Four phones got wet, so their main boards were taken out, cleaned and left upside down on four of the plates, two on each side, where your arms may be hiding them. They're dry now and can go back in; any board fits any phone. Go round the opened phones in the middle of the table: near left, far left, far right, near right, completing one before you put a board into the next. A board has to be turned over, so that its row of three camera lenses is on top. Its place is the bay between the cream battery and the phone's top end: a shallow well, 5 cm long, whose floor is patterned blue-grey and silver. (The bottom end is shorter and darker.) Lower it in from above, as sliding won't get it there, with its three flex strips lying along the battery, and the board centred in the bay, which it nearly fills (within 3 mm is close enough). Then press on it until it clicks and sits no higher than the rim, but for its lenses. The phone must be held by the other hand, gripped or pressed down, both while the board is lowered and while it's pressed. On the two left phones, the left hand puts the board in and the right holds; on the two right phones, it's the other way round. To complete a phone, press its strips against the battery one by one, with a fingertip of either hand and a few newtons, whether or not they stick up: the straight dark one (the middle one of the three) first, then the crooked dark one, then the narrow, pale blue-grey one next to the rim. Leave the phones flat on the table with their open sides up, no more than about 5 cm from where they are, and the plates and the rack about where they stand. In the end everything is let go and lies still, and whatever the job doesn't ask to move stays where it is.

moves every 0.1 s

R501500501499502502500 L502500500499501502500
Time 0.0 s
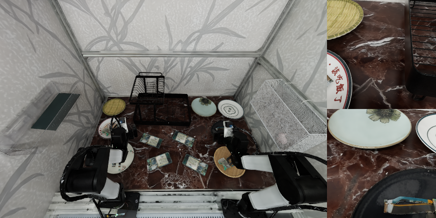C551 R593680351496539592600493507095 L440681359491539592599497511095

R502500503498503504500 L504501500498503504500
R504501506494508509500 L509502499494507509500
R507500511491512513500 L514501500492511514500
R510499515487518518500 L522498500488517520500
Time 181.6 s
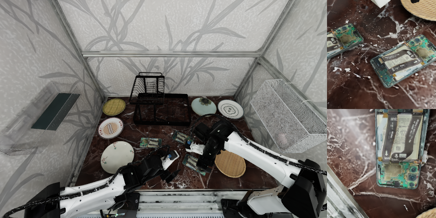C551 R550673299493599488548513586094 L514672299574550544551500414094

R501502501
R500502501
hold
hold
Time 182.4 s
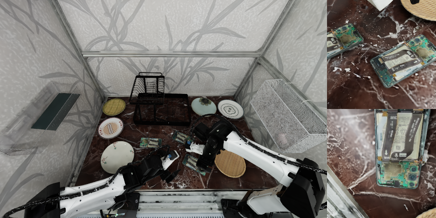C551 R551673299494599488549514586094 L514672299574550544551500414094

hold
hold
hold
hold
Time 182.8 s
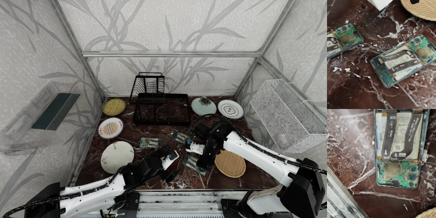C551 R551673299494599488549513586094 L514672299574550544551500414094

hold
hold
hold
hold
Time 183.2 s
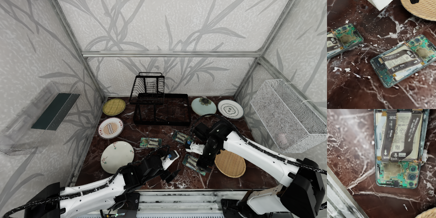C551 R551673299494599488549513586094 L514672299574550544551500414094

done
